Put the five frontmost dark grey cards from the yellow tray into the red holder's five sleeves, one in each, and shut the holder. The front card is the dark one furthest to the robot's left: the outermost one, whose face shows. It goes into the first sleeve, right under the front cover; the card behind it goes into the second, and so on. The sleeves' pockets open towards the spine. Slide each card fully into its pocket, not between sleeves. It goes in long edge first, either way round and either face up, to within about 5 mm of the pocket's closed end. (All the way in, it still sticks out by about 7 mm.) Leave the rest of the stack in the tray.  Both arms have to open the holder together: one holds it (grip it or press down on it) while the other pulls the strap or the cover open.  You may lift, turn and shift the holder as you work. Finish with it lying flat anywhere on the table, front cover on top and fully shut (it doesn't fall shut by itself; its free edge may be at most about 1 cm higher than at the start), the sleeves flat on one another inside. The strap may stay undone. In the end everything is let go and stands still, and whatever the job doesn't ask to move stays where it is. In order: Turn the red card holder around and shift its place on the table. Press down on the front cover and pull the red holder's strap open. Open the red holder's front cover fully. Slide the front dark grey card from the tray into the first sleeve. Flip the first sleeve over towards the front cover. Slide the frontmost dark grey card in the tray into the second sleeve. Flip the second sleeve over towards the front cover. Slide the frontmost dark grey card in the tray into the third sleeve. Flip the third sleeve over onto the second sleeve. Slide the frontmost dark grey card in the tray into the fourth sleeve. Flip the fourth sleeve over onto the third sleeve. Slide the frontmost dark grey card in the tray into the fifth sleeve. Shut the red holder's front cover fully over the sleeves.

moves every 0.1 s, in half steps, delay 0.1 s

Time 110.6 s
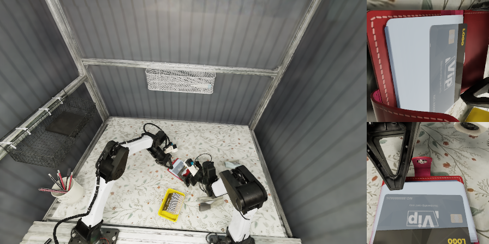C546 R505706350428546553558498581091 L489704354561570463555429455000

R507506483492496499495 L496520499
R506504485493496502495 L496520499
R506504485493496502495 L496520499
R500502489495496502495 L496520499
R497502492495496502495 L496520499
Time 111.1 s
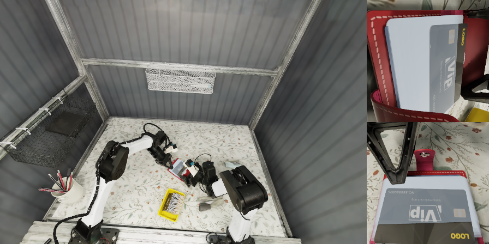C546 R506707350429547551558498582082 L489704354561570463555429455000

R494502493495496502495 L496520499
R494504498493498502495 L496520499
R491508494493498502495 L496520499
R491510494491498501495 L496520499
R491512494491498501495 L496520499
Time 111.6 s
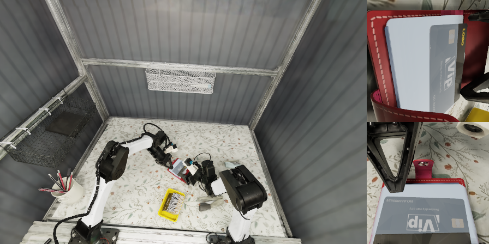C546 R504706351428546552557497582073 L489704354561570463555429455000

R493514497489500500495 L496520499
R498514493489500500495 L496520499
R502516490489502500495 L496520499
R505516487489502500495 L496520499
R505516487489502500495 L496520499
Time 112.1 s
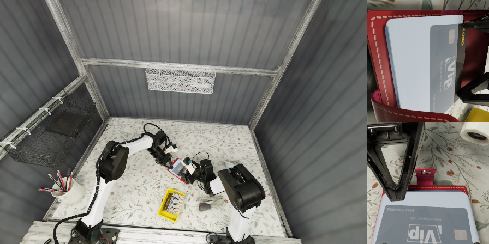C546 R502706352427545551556497583064 L489704354561570463555429455000

R506516490490500498500 L496520499
R506516490490502498500 L496520499
R506514490490500498500 L496520499
R506514490490500498500 L496520499
R506514490492500499500 L496520499
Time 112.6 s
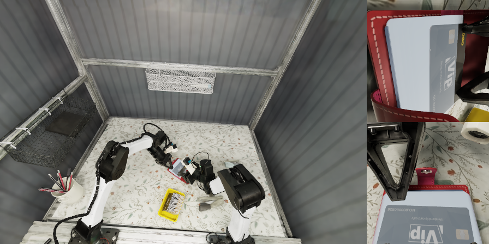C546 R502706352427546551556498583061 L489704354561570463555429455000

R506514490492500499500 L496520499
R504512489493500497500 L496520499
R504512489494498498500 L496520499
R504512489494498498500 L496520499
R504512489494498498500 L496520499
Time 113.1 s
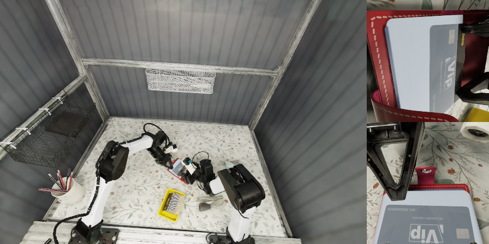C546 R502706352427546551557499582060 L489704354561570463555429455000

R502512490494498498500 L496520499
R502510490 L496520499
R504510491 L496520499
R503510493 L496520499
R503510493 L496520499
